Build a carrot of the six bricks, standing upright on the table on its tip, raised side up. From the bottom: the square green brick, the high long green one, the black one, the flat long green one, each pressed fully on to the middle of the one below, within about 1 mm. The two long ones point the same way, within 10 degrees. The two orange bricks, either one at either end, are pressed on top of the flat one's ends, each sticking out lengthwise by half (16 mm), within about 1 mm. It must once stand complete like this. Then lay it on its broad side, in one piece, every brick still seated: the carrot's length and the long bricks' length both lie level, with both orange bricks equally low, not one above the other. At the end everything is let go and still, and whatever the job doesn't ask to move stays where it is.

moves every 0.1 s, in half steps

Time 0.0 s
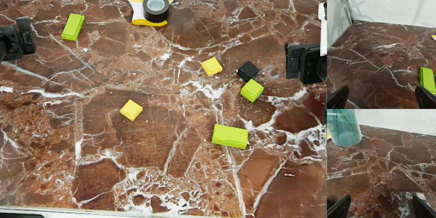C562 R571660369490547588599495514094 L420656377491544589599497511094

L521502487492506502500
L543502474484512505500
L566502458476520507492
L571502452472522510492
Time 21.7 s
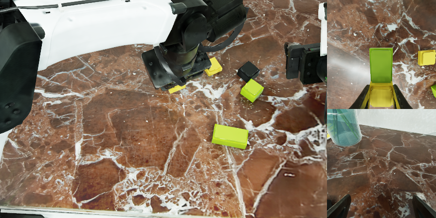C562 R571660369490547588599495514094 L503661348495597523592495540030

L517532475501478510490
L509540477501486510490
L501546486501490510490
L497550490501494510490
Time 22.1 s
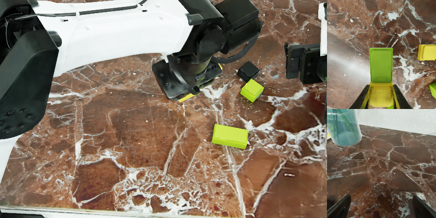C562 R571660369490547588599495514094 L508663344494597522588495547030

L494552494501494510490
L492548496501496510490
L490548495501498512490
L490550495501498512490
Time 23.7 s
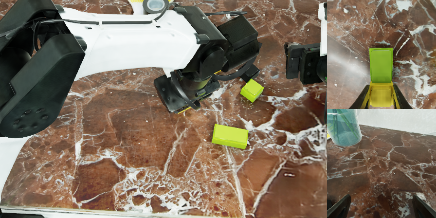C562 R571660369490547588599495514094 L507673343489597523587498548030

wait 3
L500498502
L502496504
L502496504
L502494502
L502494502500500500524
L502494502500500500524
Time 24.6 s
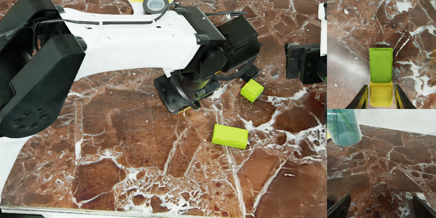C562 R571660369490547588599495514094 L507673343489597523587498549045

L502494502500500498517
L504494502
L504494502
L504494500
R492500496492496496500 L504466500
R482500493484492493500 L504438500
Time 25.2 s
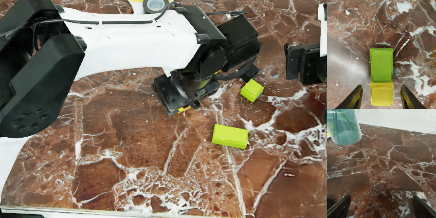C562 R570660369490549587599495514094 L507672343488597523587499549053

R473498491477488489493 L497416486500502498500
R465492490475486487493 L488406469500506498500
R467502484471486486500 L478402455500508498500
R471512478467486486495 L472414435500514496500
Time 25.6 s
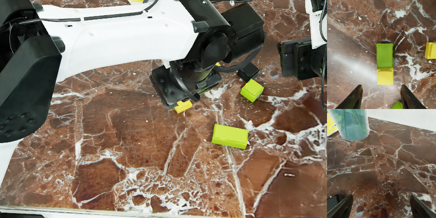C562 R565658369486557581597493522086 L506661340489597523588499547053

R473516475465486484495 L466436422500518496500
R473512475467488484500 L457460410498520500500
R481508479475490487500 L468476434498516500500
R481506479475490487495 L473478437498516498500
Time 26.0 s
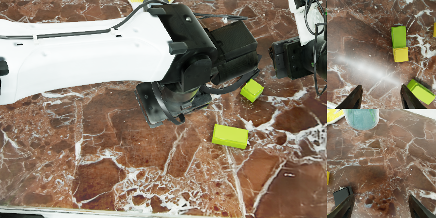C562 R561660367485569571595491529082 L500656328490597524592500539053

R483506477473490485495 L470478436500518496500
R475502479471488486500 L464474422500520494500
R481504483477490487500 L479472439502518492500
R485514479473490487495 L481472439502516492500
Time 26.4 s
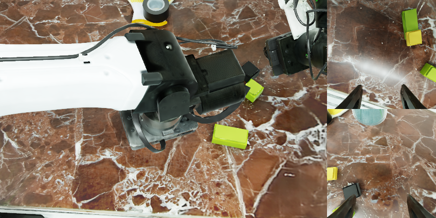C562 R557658366484575564593490535077 L495653317492597525595500530053

R485522475469488486495 L476478435500516494500
R477516475467486484500 L464482422500518496500
R481512479475488487500 L473480439500514494500
R479512475469486486495 L471480440500512494500
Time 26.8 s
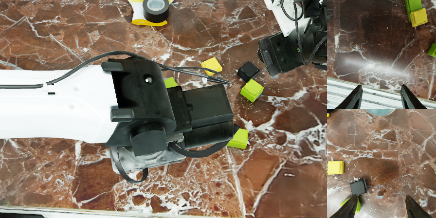C562 R553658364485583554590490541073 L492651307496597526598499520053

R478514471463484482495 L469482440498512496500
R481512475467486484500 L469488450498508498500
R478512469463484482500 L478488467
R476516459457484480500 L485492487
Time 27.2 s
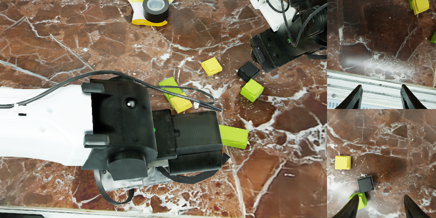C562 R549658363487590541587491549069 L489650300498597526599498515053

R474516461453480479491 L488496495
R476516459449478477491 L490496495
R490526459451480477491 L490496497
R498532460457482478495 L492496496
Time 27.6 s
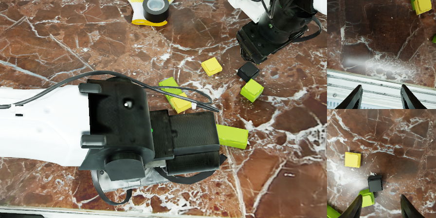C562 R543660363491597523581494558058 L488649300498597526599498516053

R504534460461484482500 L496496496
R504530464467486484500 L498498496
R502518472475490489500
R503516476477490489500
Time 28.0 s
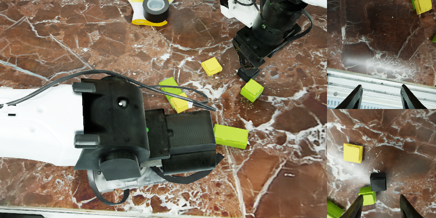C562 R543663361495599511578497562056 L488649300498597525599498516053

R503518478477488489500
R501522482475488487500
R503520480477490489500
R505512476481492491500
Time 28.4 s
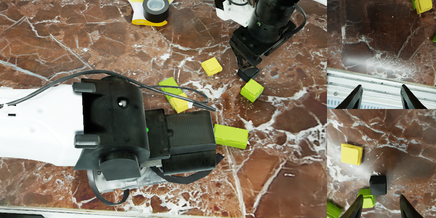C562 R543666362498600505576498565056 L488649300498597525599498516053

R507506476486494493500
R505502478488494495500
R505502482490494495500
R503504482490494495500
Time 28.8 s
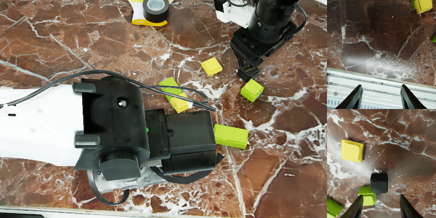C562 R543665361499600503575499566056 L488649300498597525599498516053

R503506484492496496500
R501506486494498496500
R502502492
R502502496
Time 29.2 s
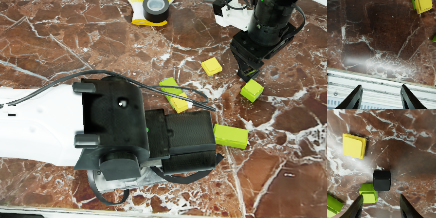C562 R543666359500600500574500567056 L488649300498597525599498516053

hold
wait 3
R498514502
R498524502
R496532502500498500500
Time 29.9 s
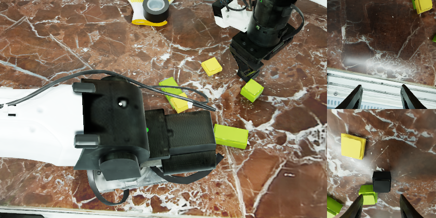C562 R543667359501600499574500567056 L488649300498597525599498516053

R498532500
R498530502500498500490
R496526504500498500490
R496524504502500500495
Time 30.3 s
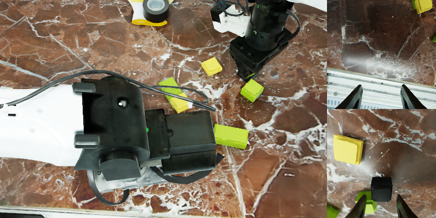C562 R543671360501600499574500567047 L488649300498597525599498516053

R498524502
R498524502
R498518502
R498516500
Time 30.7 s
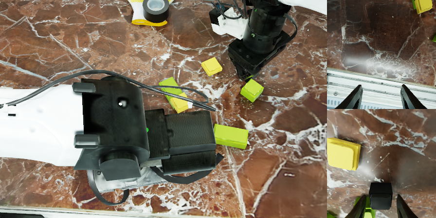C562 R543673360501600499574500567047 L488649300498597525599498516053

R500510498
R500508498
R500508496
R500508496
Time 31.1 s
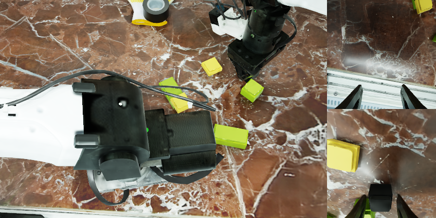C562 R543674360501600500574500567047 L488649300498597525599498516053

R500506496
hold
hold
hold
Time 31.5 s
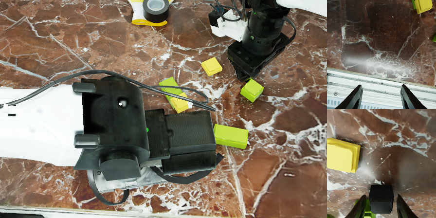C562 R543674360501600500574500568047 L488649300498597525599498516053

hold
hold
R500500500498500500471
R500500500500500500471
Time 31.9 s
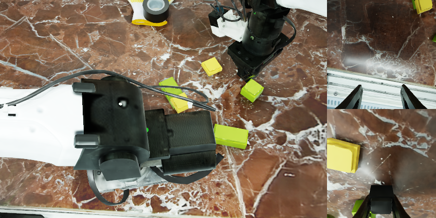C562 R543675360501600500574500568032 L488649300498597525599498516053

R500500500500500500485
R500500500500500500488
R500500500500500500488
R500500500500500500488
R500474504
R501448510
R499420510500496500490
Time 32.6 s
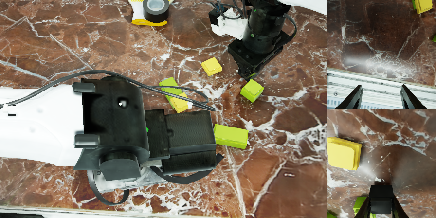C562 R542672361501600499574500568031 L488649300498597525599498516053

R499404510500490500490
R497412474498478500490
R495420440498466500490
R489440412498458500490
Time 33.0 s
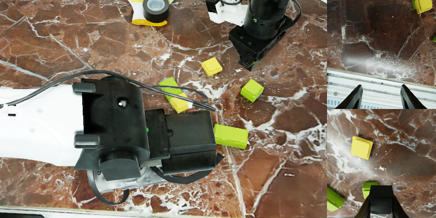C562 R541662358501600499567500574031 L488649300498597525599498516053

R483454403500456500490
R485472415500460500490
R484480421502462502490
R484484423504462502490
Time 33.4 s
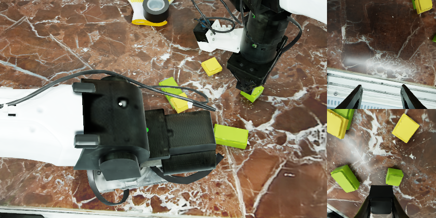C562 R538660343503600496551502586031 L488649300498597525599498516053

R484480431506464504490
R480478433506462506490
R478480433508462506490
R481484437506464506490
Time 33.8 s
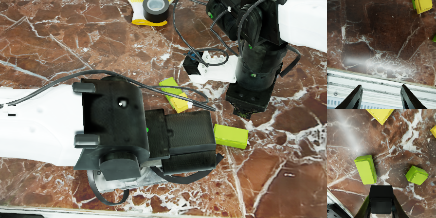C562 R535659330503600497534502594031 L488649300498597525599498516053

R483492449506468506490
R484498465506474506490
R487512483504482506490
R488518495504490506490
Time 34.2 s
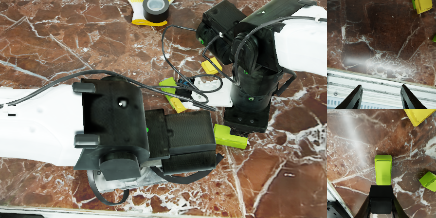C562 R533661323503600497523502597031 L488649300498597525599498516053

R488518505506494506490
R490510507506496506490
R490510507504496504490
R492512508
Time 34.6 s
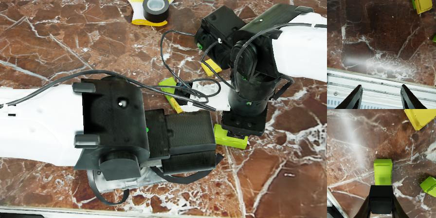C562 R532663324502600499522500598031 L488649300498597525599498516053

R494516506
R494518504
R494518504
R494514506
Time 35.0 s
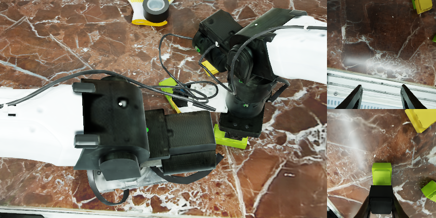C562 R532666324502600499522501598031 L488649300498597525599498516053

R496508504
R496504504
hold
hold
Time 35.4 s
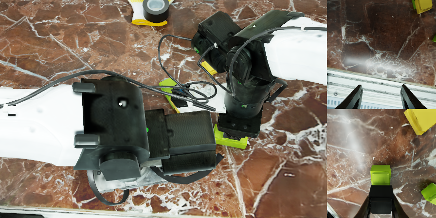C562 R531667325502600500522500598031 L488649300498597525599498516053

hold
hold
R500502498
R500504498
R500504498500496502490
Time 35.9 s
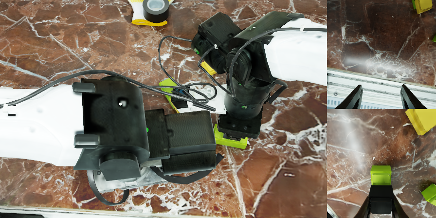C562 R531667324502600500521500598031 L488649300498597525599498516053

R498504500
hold
hold
hold
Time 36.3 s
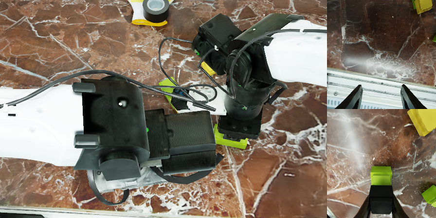C562 R531668324501600500520500598031 L488649300498597525599498516053

hold
hold
R498500498
R498502498
R498502498
R498500498
R496500498
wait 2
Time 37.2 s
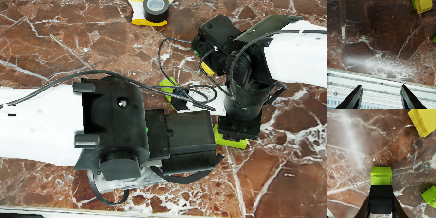C562 R531668324501600500519500598031 L488649300498597525599498516053

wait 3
R498502498
R498504498
R500504500
hold
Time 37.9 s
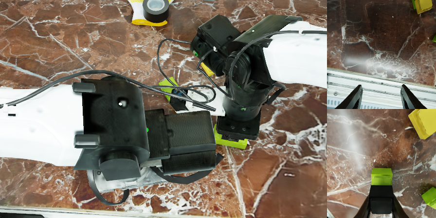C562 R531668324501600500519500598031 L488649300498597525599498516053

R502504498
R502504498
R502504498
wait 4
R502502500
R504502502
R506502504
R510502503
R508502502
R506502502
R506502502
R506500502
R506500502
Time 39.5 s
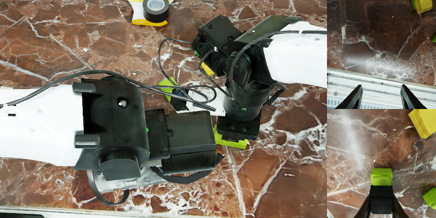C562 R531669324500600500520500598031 L488649300498597525599498516053

R506500502
R506502502
R506500502
R506500502
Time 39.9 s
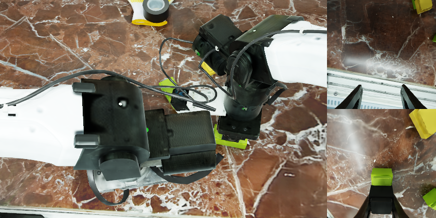C562 R531669324500600499519501598031 L488649300498597525599498516053

R504500500
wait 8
R502502500
R502504500
R502506498
R502510498
R504514496
R504518496
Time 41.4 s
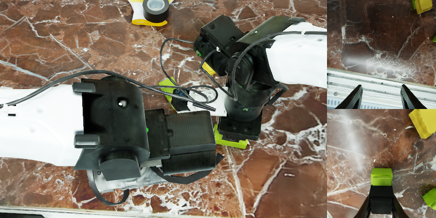C562 R531669324499600500519500598031 L488649300498597525599498516053

R504518496
R504514496
R502510496
R502510496
R502510496
R502510496
R502510496
R502510496
R502510496
R502510496
R502510496
R502510496
R502510496
R500484498
R498456502500500500490
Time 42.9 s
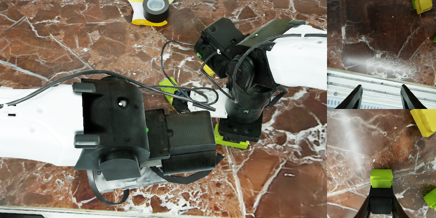C562 R532670324501600500519500598031 L488649300498597525599498516053

R498456502
R488458507502500506490
R481464511505500510490
R479470511505500510490
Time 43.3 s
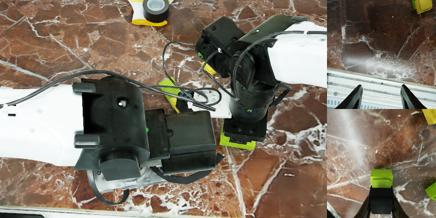C562 R534668323505600499519501598031 L488649300498597525599498516053

R477470513505500512490
R475470513505500512490
R479446515505506512490
R489428513502512508490
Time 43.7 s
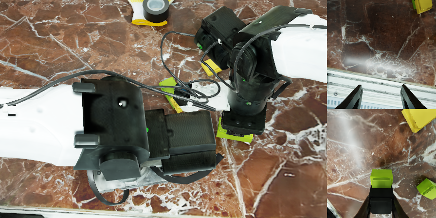C562 R532662326502600502519498598031 L488649300498597525599498516053

R505430524498526506490
R520442535496538502490
R535468548492548500490
R537488556490550501490
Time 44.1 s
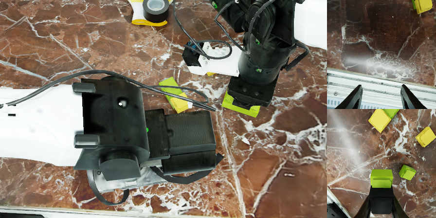C562 R535651334499600506537495593031 L488649300498597525599498516053

R526508541490538499490
R524514545490536499490
R525508551490538501490
R519506551494534502490
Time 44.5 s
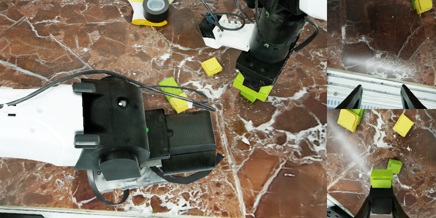C562 R540651343501600503554497584031 L488649300498597525599498516053

R518512545494534502490
R514520531494532502490
R505534524492522502490
R501544516494514502490
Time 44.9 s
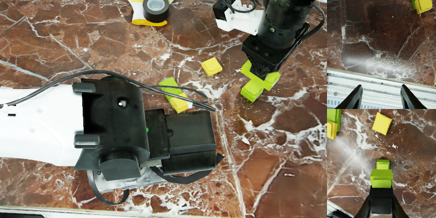C562 R544652348501600502565497576031 L488649300498597525599498516053

R497546514496508502490
R495538510496506504490
R494540504496504502490
R494542500494504502490
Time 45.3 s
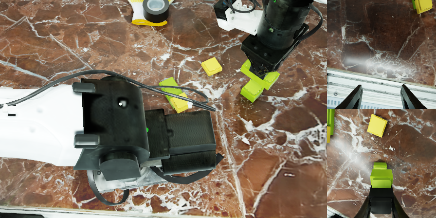C562 R544654350501600503566497575031 L488649300498597525599498516053

R494546498494504502490
R494546498494504502490
R494546498494502502490
R494542498
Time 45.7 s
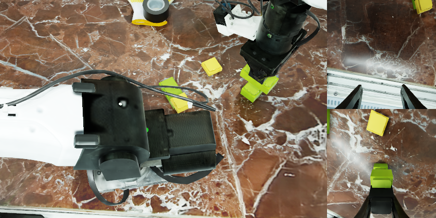C562 R544657349501600502566497575031 L488649300498597525599498516053

R494538498
R494532498
R494528498
R496528496494502502490
R496528496494502502490
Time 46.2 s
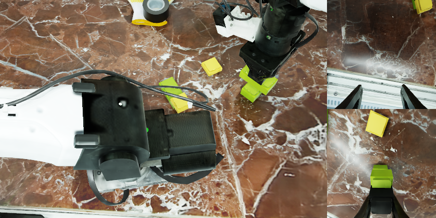C562 R544658349501600503566497575031 L488649300498597525599498516053

R496528496494502502490
R496522496
R496512498
R498504500
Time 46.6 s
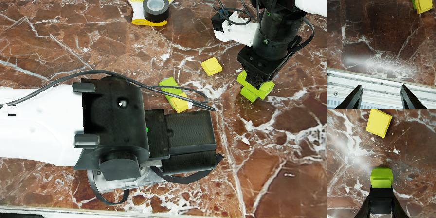C562 R543662349500600501567499575031 L488649300498597525599498516053

hold
hold
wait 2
R502502498
R502506498
